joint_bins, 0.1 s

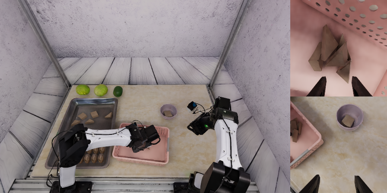R joints -19 70 64 -65 -29 -54, 266 -312 190, 43 37 -82, 64 -77 -1, 55. L joints -64 112 79 -44 -15 -85, 221 -48 50, 34 -9 -94, 33 -92 21, 39. Camera -166 -79 887, 67 2 -74, 1 -100 -2

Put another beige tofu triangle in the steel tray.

128 128 128 128 128 128 164 128 128 128 128 129 128 117
